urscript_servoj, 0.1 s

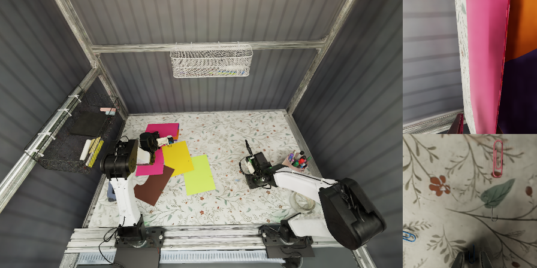R joints 21 80 32 -25 2 7, 235 -214 14, 27 8 -96, 25 -97 -1, 17. L joints 2 127 55 51 2 90, 541 315 40, 93 0 -36, -36 0 -93, 24. Camera -79 23 821, 62 2 -79, -1 -100 -3
servoj([0.3638, 1.4041, 0.5573, -0.4371, 0.0386, 0.1295]) # right
rq_move(209) # right
servoj([0.0338, 2.2116, 0.9671, 0.8828, 0.0270, 1.5788]) # left
rq_move(190) # left

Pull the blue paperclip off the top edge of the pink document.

servoj([0.3804, 1.3578, 0.6338, -0.5676, 0.0297, 0.1063]) # right
rq_move(208) # right
servoj([0.0324, 2.1246, 1.0062, 0.5926, 0.0230, 1.5854]) # left
rq_move(189) # left
